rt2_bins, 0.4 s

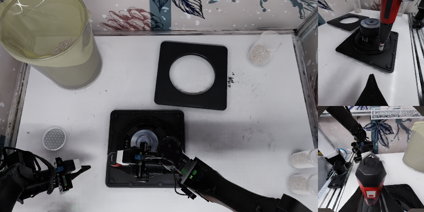R 200 130 182, 5 98 -20, 100 -6 -4, 32. L 186 247 81, 31 -80 -51, -93 -37 2, 0. Camera 147 2 848, 31 1 -95, 0 -100 -1

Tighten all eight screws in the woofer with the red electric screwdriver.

0 129 128 127 128 128 128 255 128 128 128 128 128 128 255
